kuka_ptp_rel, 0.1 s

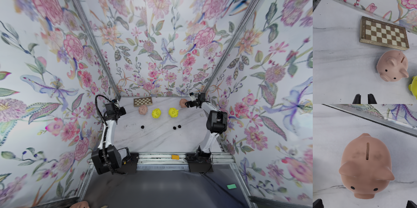R joints -9 114 85 -20 -21 -22, 524 -318 133, 66 27 -70, 37 -93 0, 93. L joints 16 68 55 -26 17 -11, 351 361 235, 80 -6 -60, 17 -93 32, 9. Camera -133 55 885, 65 0 -76, 0 -100 0

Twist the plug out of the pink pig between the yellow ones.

R: PTP_REL {A1 0.44, A2 1.32, A3 0.80, A4 0.56, A5 0.37, A6 0.35}
R: GRIP(93.1)
L: GRIP(8.0)
